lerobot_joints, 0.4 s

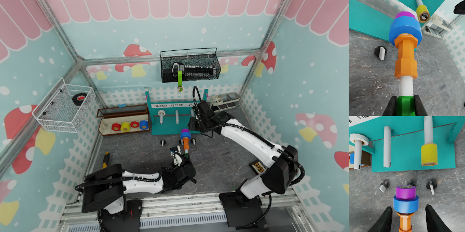R joints 35 88 81 -47 4 40, 343 -89 227, 53 26 -81, -4 -94 -33, 43. L joints -77 93 42 16 -46 -62, 212 -42 126, 84 -36 -41, -11 -85 52, 21. Camera -96 34 852, 64 -3 -77, -7 -100 -1
{"right_j1.pos": 34.6, "right_j2.pos": 88.1, "right_j3.pos": 80.8, "right_j4.pos": -46.8, "right_j5.pos": 4.3, "right_j6.pos": 39.8, "right_grip.pos": 46, "left_j1.pos": -77.0, "left_j2.pos": 93.0, "left_j3.pos": 41.6, "left_j4.pos": 15.9, "left_j5.pos": -46.4, "left_j6.pos": -61.9, "left_grip.pos": 22}

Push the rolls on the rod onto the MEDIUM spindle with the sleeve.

{"right_j1.pos": 42.5, "right_j2.pos": 80.3, "right_j3.pos": 68.4, "right_j4.pos": -35.7, "right_j5.pos": 1.1, "right_j6.pos": 51.4, "right_grip.pos": 47, "left_j1.pos": -72.9, "left_j2.pos": 83.9, "left_j3.pos": 37.1, "left_j4.pos": 11.4, "left_j5.pos": -43.4, "left_j6.pos": -61.2, "left_grip.pos": 0}
